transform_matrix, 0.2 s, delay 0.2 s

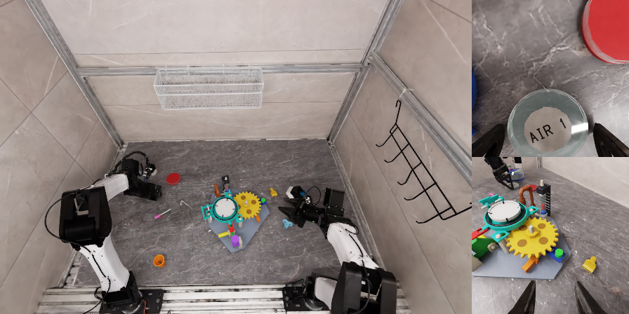R 285 -232 137, 54 73 -42, 81 -59 1, 40. L 417 337 15, 32 -10 -94, -25 -97 2, 87. Camera -104 -50 896, 64 0 -77, -2 -100 -1
right matrix: 0.240 0.807 0.539 0.285 0.339 -0.590 0.733 -0.232 0.909 0.007 -0.416 0.137; gripper: 0.040
left matrix: 0.915 -0.246 0.320 0.417 -0.226 -0.969 -0.097 0.337 0.334 0.017 -0.942 0.015; gripper: 0.087

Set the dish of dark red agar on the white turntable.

right matrix: 0.240 0.808 0.539 0.285 0.339 -0.590 0.733 -0.232 0.910 0.007 -0.415 0.137
left matrix: 0.912 -0.247 0.327 0.419 -0.228 -0.969 -0.096 0.337 0.340 0.013 -0.940 0.023; gripper: 0.088
